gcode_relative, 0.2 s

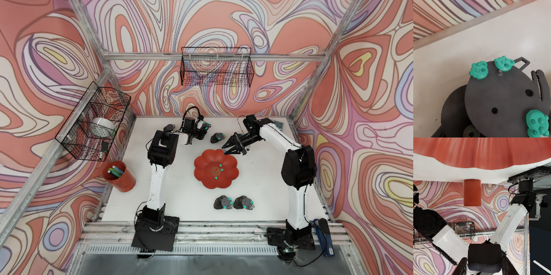R 330 12 191, -34 85 -40, -93 -37 1, 30. L 577 163 33, 72 -38 -58, -45 -89 2, 56. Camera -143 55 895, 61 7 -79, 10 -99 0

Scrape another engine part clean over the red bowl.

T1 G91 G1 X0.0 Y0.0 Z0.0 A0.0 B0.0 C0.0 S0.0
T2 G91 G1 X-32.5 Y-9.9 Z79.8 A-0.2 B-5.3 C-10.6 S15.9
